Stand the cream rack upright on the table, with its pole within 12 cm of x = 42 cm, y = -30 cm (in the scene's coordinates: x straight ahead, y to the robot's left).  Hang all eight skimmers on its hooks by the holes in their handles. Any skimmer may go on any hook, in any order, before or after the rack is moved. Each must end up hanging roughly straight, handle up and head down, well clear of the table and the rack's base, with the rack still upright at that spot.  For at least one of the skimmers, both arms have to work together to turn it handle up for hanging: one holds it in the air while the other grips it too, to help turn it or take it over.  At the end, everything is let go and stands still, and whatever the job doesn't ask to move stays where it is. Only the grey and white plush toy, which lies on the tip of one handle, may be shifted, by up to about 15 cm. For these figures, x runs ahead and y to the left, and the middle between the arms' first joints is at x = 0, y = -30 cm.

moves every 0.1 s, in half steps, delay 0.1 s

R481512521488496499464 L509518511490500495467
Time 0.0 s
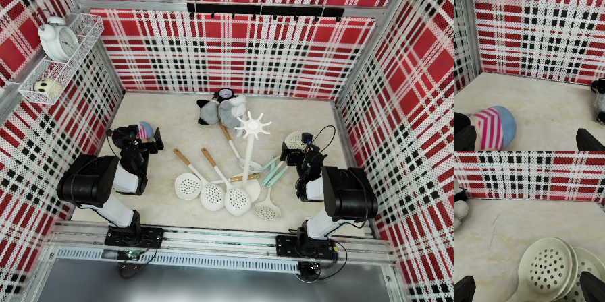C556 R575696391495523597600498506086 L425685397496506600600493505087

R465524542476490498464 L520536525477500491467
R459526553474488498480 L522540531473498490482
R453528555468488496500 L524546535467496488500
R447542549460488495500 L524558531461492486500
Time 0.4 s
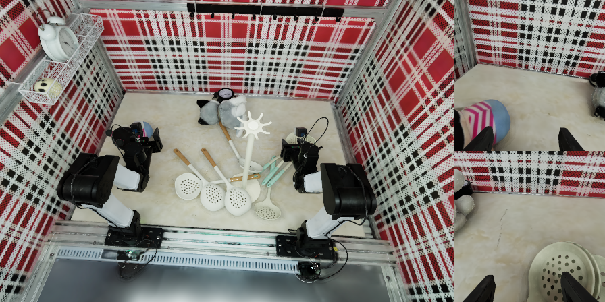C556 R569698398490532594599498512058 L428689400497515599599491504062

R454540537462490494500 L517556523465492488500
R448538533459488491500 L519558519461490488500
R443542526453488489500 L519566515455486489500
R453534519461490490500 L517550513465488492500
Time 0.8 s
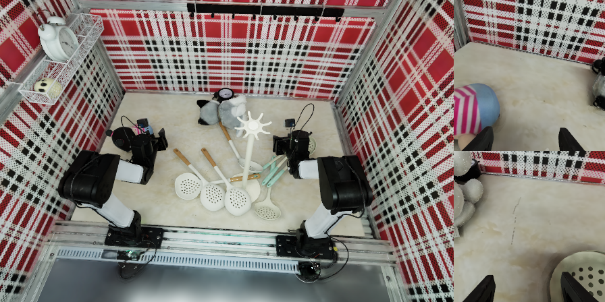C556 R559702405484549586598498520058 L432695404497532595599486508062

R447528513459488489500 L518550507461486492500
R444532505453488487500 L516556499456484495500
R424524507449484483500 L522550497452480495500
R414516499447482481500 L524544493450478497500
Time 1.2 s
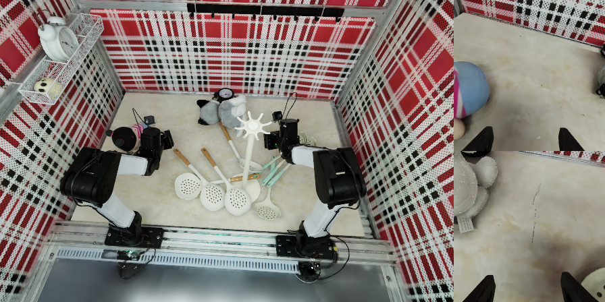C556 R546703410479566572596498530058 L438700406494551586598484516062

R445520485459490485500 L509540485460480501500
R452522477457492483500 L502536476458480505500
R450524473455492483500 L498530470458478507500
R449512483461492484500 L502518476462480506500
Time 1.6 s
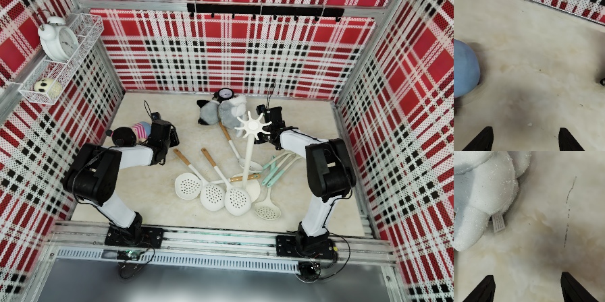C556 R538704409480578559593497536058 L441703405490564576596488524062

R435498480461492486500 L503502478466478506500
R436496472457494485500 L498498472462474506500
R442498476459496487500 L496498472464474508500
R442498464455498485500 L502494468462474506500
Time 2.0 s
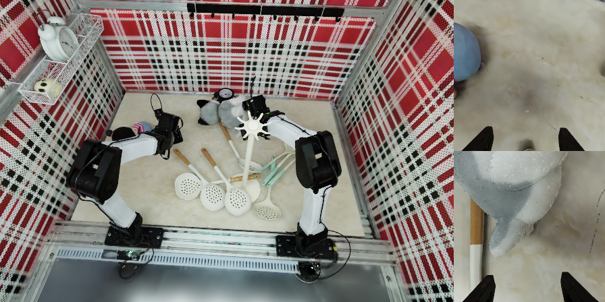C556 R523700410480588544590499543058 L445700404484575564594492534062

R443500449451498483500 L505496458458476505500
R451500451455500485500 L505500458460478504500
R460500440457500485500 L515498449458478503500
R470504434457502483500 L524502438452478501500
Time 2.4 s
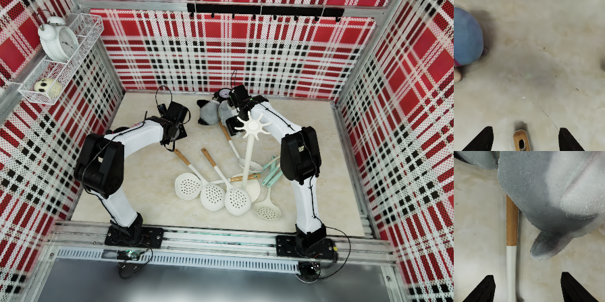C556 R513698408483594530589501546058 L448698402480583551591496542062

R487506445467502486500 L536502430446478497500
R499510456475504490500 L539500419444476496500
R514514463481504491500 L534502408440474498500
R513508479488504495500 L530502402442474500500
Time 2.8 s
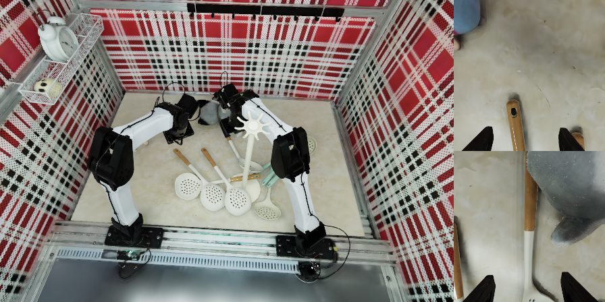C556 R510698403487597520589502546058 L457695397481593531587501549062

R507506488492504497500 L517504417452480503500
R505504492494502498500 L509502419456480505500
R504504496 L503498428462482506500
L506494437466484506500
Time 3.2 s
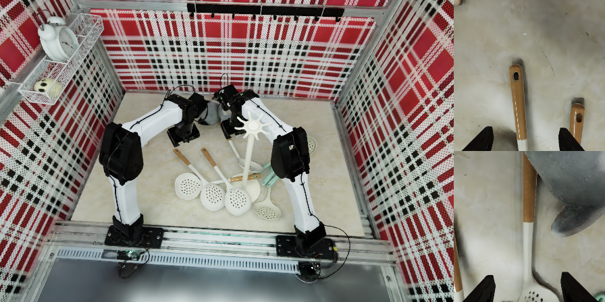C556 R511698401489598517589502545058 L461695389481597513583509555062

L506494443470486506500
L501496452474488508500
L499496456476490507500
L497496458478490507500
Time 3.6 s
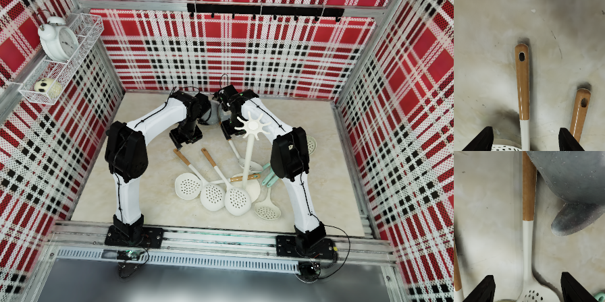C556 R511699401489598517589502545058 L464694385481598504580513558062

L499496458478492507500
L499496460478492507500
L499496460479492509500
L496496466483494509500
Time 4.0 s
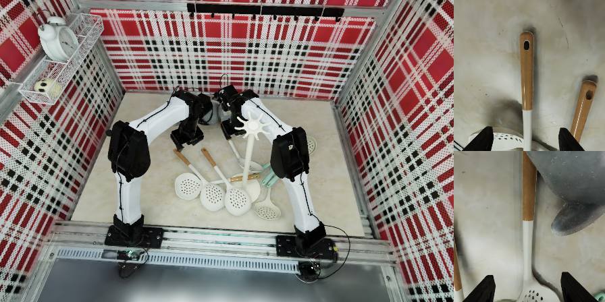C556 R511699401489598517589502545058 L466693383482598497579516560062

L492496470485494509500
L488498475487496509500
L489498479489496509500
L489498479489498509500
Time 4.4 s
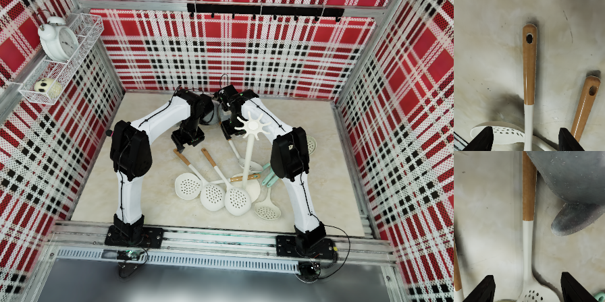C556 R511699401489598517589502545058 L466693382481598495578518560062

L489500481491498509500
L491500483490498507500
L493498486494498504500
L495498490
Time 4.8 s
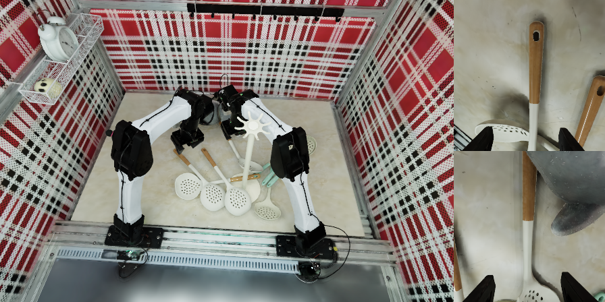C556 R511699401489598517589502545058 L465693380479597492577522560062

L498498494
hold
hold
hold
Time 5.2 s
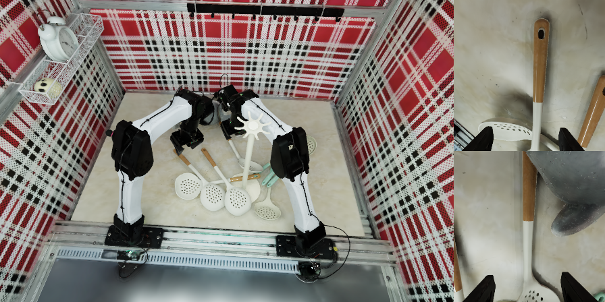C556 R511699401489598517589502545058 L464693379478597491576523560062

R500514502508502507486 L489524513496500494487
R502530504515504517486 L479550523489498487487
R504536502519506521492 L474568532487500483493
R497524518530508530500 L472586534487500481500
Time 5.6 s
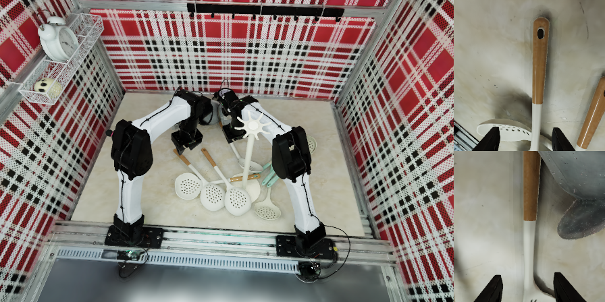C556 R513710397487598515590505544045 L461699381483597486575522562050

R486506537540510536500 L482590531489504481500
R481504541542508537500 L492584527491506481500
R480488539534506530500 L501558522497506484500
R478486539530506524500 L501548518499506488500
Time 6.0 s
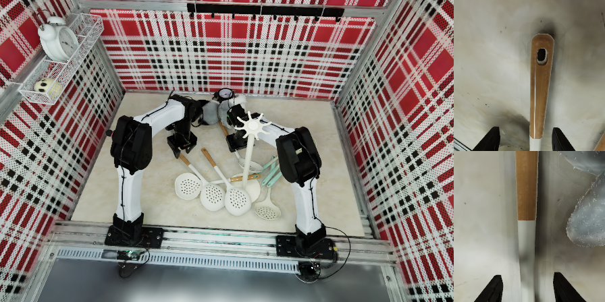C556 R513718398478594525590510542045 L459709384489597480576521561050

R482484537525504518500 L501542514501506490500
R488494527519504515500 L497544510500504492500
R493498518515504513500 L495544510498504494500
R495498514513504511500 L495538508
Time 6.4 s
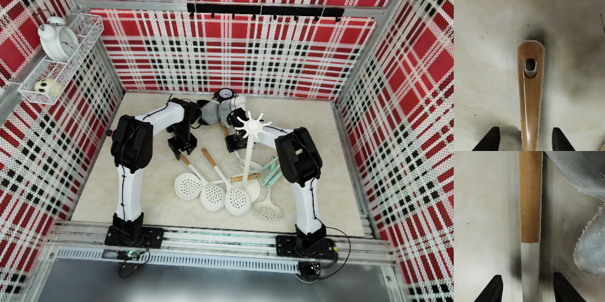C556 R510719402472590533590512543045 L459713384491598480578519560050

R499502512508504507500 L495534508
R501502510506504506500 L494530504
R501506510504504506500 L494532504
R502514506502504504500 L494532504
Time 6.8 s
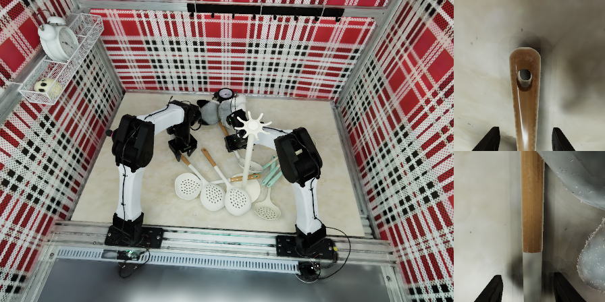C556 R509719404469588537589513543045 L459716385492598480578518559050

R504522504 L492532504
R506524500 L492526504
R508522498 L492522504
R508516496 L494518504
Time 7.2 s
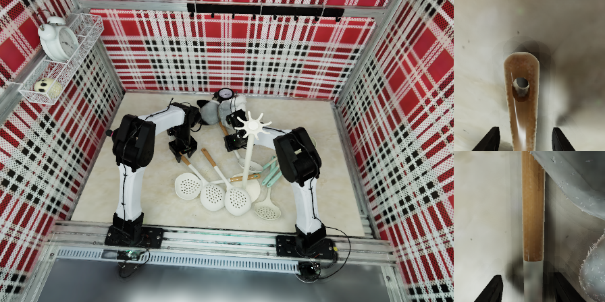C556 R509720405469587538589514543044 L459718385492598481578518559050

R508512496 L494516502
R508512496 L494516502
R508512494 L494516500
R507512492 L494514500
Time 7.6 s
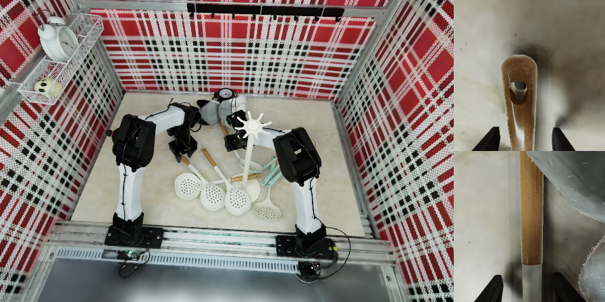C556 R508720405468586539590514542044 L459719385492598480579518559050

R507512490 L496508500
R507512490
R507512490
R507512490
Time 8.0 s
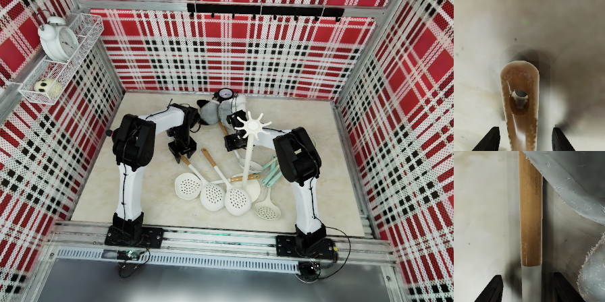C556 R508720406468586540590514542044 L458719385493598480579518558050

R507512490
R507512490
R507512490
R507512490
R507512490
R507508488 L500502502500498500460
R507506490 L500502502500498500460
R507504490496500498460 L502472500502502502468
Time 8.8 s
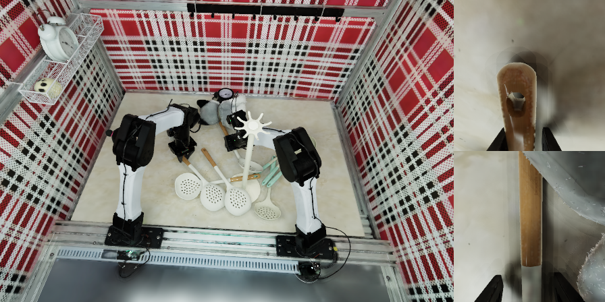C556 R509721406468586540590514542034 L458720385493598480579518559020

R507504490496500498460 L504442502504506502481
R513496481492494497478 L506414500508514503481
R522492473490488495481 L508386498514520503481
R528488466488486493481 L508378494518522503490
